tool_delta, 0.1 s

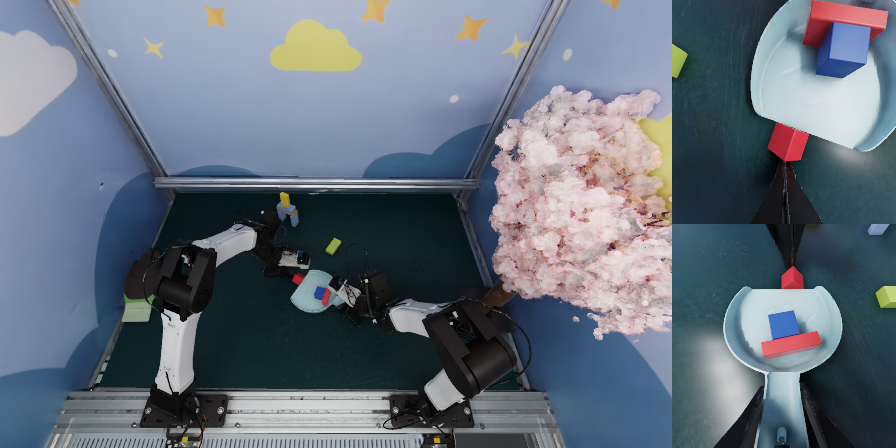R 26 865 360, -61 71 34, 49 1 87, 32. L -137 879 466, 47 88 -10, -17 -2 -99, 0. Camera 894, 1 79 61, 100 -1 0

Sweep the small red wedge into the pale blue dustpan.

R499497500501500499468 L530508487500501500500
